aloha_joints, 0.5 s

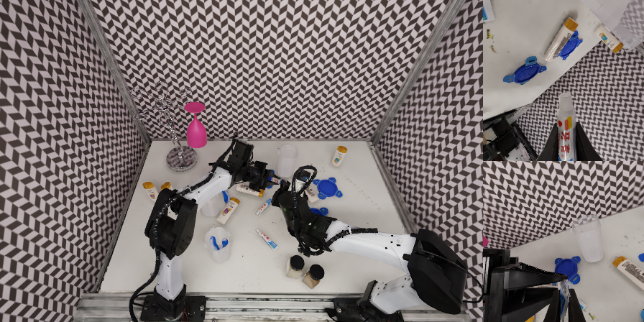R joints 52 86 49 15 46 38, 346 -55 202, 96 6 -28, -4 -94 -34, 5. L joints -29 110 84 -19 43 -100, 383 -34 166, 12 -85 -52, 75 -26 60, 17. Camera -112 75 887, 63 2 -78, 1 -100 -2
[-0.505, 1.922, 1.468, -0.324, 0.751, -1.753, 0.18, 0.916, 1.503, 0.848, 0.255, 0.808, 0.658, 0.05]

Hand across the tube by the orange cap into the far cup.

[-0.485, 1.874, 1.461, -0.430, 0.760, -1.704, 0.36, 0.916, 1.496, 0.849, 0.240, 0.796, 0.655, 0.01]
